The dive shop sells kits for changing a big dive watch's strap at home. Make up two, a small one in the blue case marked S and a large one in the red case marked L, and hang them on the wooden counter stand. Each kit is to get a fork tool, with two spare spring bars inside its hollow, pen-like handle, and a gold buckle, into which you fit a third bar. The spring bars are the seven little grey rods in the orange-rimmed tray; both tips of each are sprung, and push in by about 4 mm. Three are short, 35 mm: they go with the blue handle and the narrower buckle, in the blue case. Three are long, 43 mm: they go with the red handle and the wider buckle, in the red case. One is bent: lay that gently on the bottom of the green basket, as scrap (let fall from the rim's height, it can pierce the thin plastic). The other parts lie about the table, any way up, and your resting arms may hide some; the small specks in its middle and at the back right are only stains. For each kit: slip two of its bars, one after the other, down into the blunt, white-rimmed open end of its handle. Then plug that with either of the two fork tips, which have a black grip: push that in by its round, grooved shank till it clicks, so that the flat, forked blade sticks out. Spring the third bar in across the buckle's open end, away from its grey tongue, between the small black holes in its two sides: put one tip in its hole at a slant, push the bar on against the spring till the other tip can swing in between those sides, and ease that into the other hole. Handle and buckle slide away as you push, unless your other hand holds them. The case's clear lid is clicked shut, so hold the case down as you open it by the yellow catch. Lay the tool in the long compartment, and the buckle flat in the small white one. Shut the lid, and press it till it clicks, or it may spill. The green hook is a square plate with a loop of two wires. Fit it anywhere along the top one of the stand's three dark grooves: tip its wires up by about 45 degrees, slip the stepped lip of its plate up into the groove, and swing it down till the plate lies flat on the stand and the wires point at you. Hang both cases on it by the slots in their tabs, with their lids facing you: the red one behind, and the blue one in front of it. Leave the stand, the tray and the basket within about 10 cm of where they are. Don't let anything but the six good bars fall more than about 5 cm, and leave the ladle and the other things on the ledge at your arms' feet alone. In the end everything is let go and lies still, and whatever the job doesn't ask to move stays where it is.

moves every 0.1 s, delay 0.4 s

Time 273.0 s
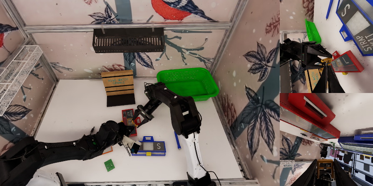C550 R489697354434559453570525433037 L489689346564547561467588466004

L506480507506500492497
L506480507505500493497
L505481507505500493497
L505482506505500493497
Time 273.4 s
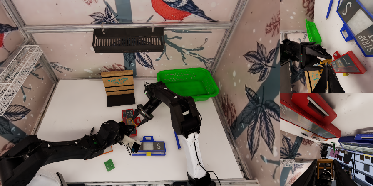C550 R489696355434559453570525433037 L489689347564546561467589467004

L505484505504500494497
L504488503503501496497
L502493501
L501496501
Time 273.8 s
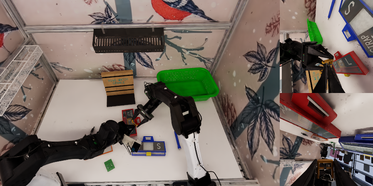C550 R489696355434559453570525433037 L490688348566543562470590469004

L500497500
L500498500
hold
hold
